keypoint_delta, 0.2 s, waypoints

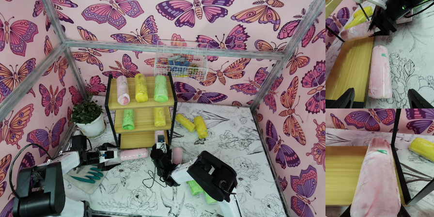R 8 826 482, -9 32 94, 100 -1 9, 41. L -198 790 394, 83 45 34, 14 41 -90, 73. Camera 882, 2 75 67, 100 -3 0

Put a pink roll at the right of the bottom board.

R492522530511498501477498500 L500500500501502496500498504
